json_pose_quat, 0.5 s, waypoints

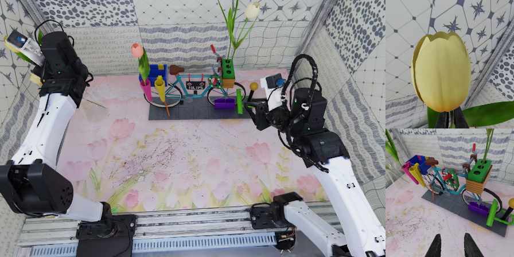R 284 -193 318, 77 51 -38, 48 -86 -16, 22. L 423 447 417, 52 85 -9, 83 -47 29, 4. Camera -117 2 858, 51 -2 -86, -5 -100 -1
{"right": {"position": [0.284, -0.193, 0.318], "rotation": [0.205, -0.815, -0.166, -0.516], "gripper": 0.022}, "left": {"position": [0.423, 0.447, 0.417], "rotation": [0.242, -0.582, -0.452, -0.631], "gripper": 0.004}}

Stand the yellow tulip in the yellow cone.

{"left": {"position": [0.425, 0.444, 0.443], "rotation": [0.255, -0.599, -0.441, -0.618], "gripper": 0.003}}
